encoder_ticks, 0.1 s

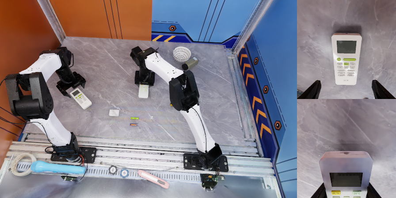R joints 39 142 128 -72 -2 38, 390 5 42, 5 6 -100, 1 -100 -6, 52. L joints 9 100 74 -65 1 -39, 304 354 80, -2 -1 -100, 75 -66 -1, 78. Camera -162 -40 842, 50 2 -86, 6 -100 1
2486,3661,3501,1230,2031,2475,52,2154,3186,2888,1312,2055,1605,78

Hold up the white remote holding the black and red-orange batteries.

2487,3682,3478,1218,2038,2480,11,2154,3186,2888,1312,2055,1605,78
